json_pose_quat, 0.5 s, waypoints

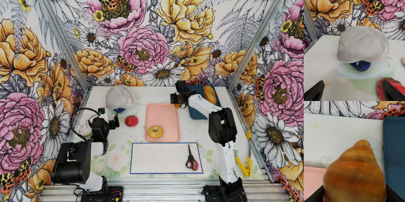R 558 -126 94, 65 4 -76, 8 -100 1, 77. L 399 319 120, 96 1 -27, 3 -100 6, 93. Camera -131 53 886, 65 0 -76, 0 -100 -1
{"right": {"position": [0.558, -0.126, 0.094], "rotation": [0.009, -0.937, -0.038, -0.347], "gripper": 0.077}, "left": {"position": [0.399, 0.319, 0.120], "rotation": [0.016, 0.796, 0.029, 0.604], "gripper": 0.093}}

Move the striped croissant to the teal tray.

{"right": {"position": [0.621, -0.266, 0.102], "rotation": [0.031, -0.926, -0.090, -0.365], "gripper": 0.071}}
